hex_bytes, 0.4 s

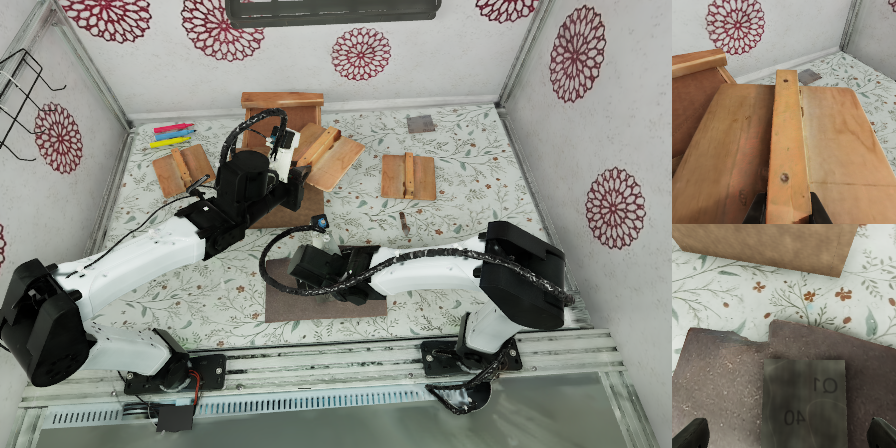R -48 779 383, -28 76 59, 95 11 31, 86. L -80 610 510, 49 35 80, 86 -2 -51, 19. Camera 861, -2 85 53, 100 2 0

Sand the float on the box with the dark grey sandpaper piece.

7F98017FD7F280580111880080480081280D805FFF
